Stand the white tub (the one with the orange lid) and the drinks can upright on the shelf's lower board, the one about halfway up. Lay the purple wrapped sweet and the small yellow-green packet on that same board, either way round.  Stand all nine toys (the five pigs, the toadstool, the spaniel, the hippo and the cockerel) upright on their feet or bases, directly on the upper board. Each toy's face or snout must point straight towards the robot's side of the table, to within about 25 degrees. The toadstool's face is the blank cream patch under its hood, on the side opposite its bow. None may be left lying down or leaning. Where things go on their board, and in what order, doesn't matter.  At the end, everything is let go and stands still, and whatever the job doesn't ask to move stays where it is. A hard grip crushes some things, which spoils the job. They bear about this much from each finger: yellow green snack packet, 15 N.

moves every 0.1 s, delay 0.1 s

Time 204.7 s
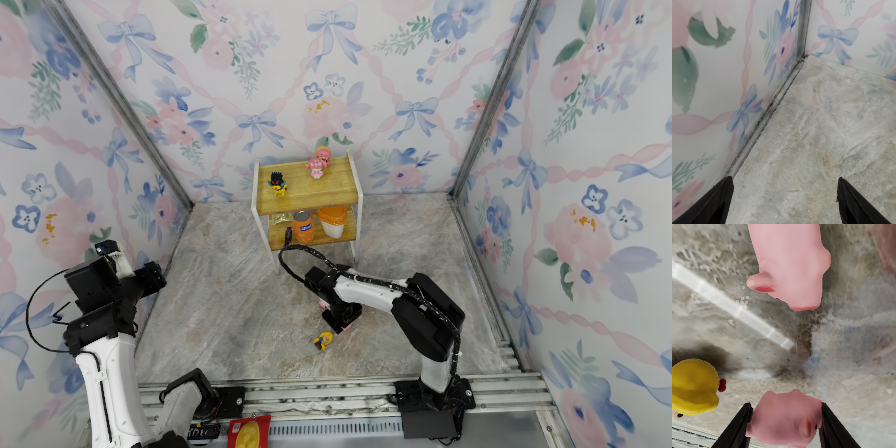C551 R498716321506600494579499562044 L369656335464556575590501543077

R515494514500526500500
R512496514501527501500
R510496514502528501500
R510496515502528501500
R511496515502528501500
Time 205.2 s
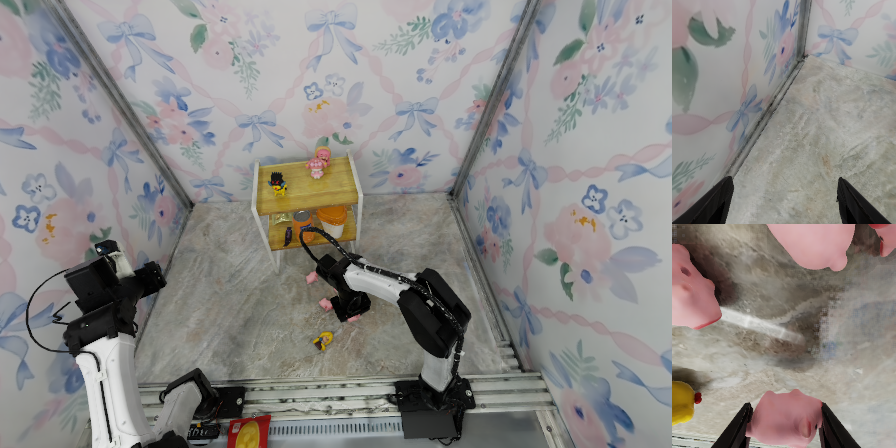C551 R504715327505600492593498536044 L369656335464556575590501543077

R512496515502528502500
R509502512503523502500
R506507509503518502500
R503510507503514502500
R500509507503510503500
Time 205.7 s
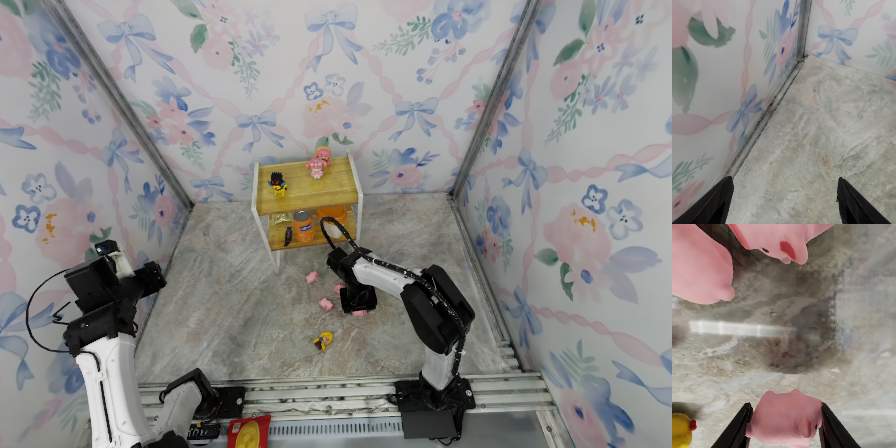C551 R509717331504600491599496510044 L369656335464556575590501543077

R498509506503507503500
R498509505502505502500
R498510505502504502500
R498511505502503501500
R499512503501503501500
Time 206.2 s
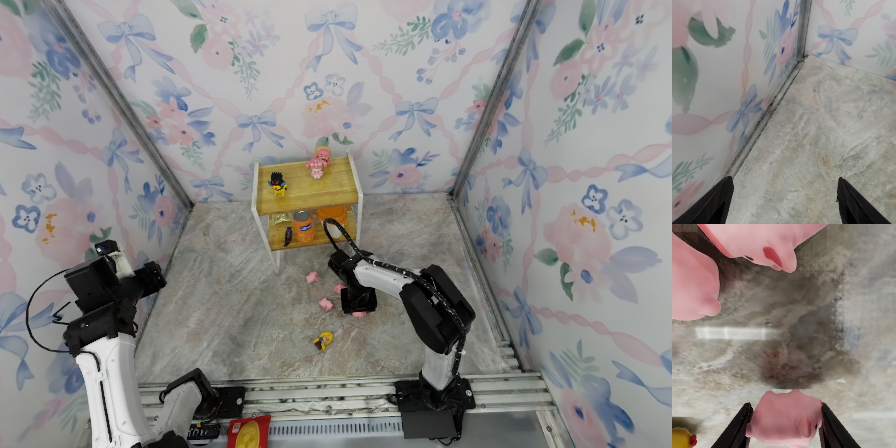C551 R509719332502600493600498505044 L369656335464556575590501543077

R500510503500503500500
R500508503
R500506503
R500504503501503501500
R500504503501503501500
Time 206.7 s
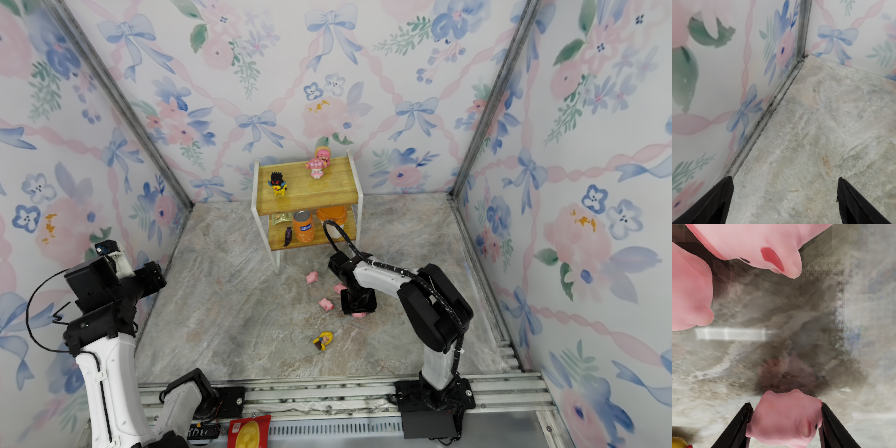C551 R509721332502600493600498505044 L369656335464556575590501543077

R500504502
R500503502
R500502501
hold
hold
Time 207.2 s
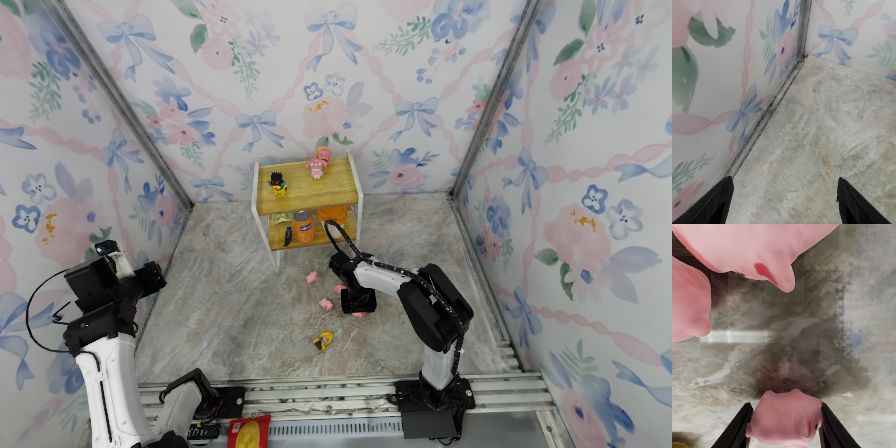C551 R509722333501600494600499503044 L369656335464556575590501543077

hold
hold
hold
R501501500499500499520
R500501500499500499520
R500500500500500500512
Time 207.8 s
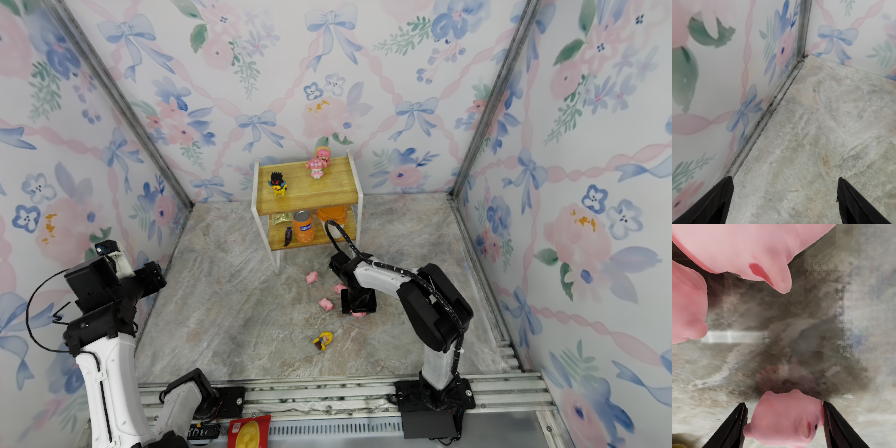C551 R509722332501600494600499502057 L369656335464556575590501543077

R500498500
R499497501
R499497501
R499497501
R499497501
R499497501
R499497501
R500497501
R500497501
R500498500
